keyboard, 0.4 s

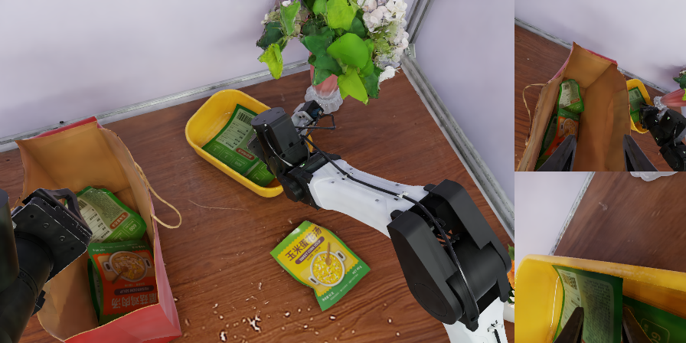R 16 734 452, -20 66 73, 69 62 -37, 37. L -229 424 168, -16 63 76, 78 -39 48, 46. Camera 774, -1 89 46, 100 1 0

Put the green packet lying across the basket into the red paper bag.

R> r10 s1 k1 l1 x12
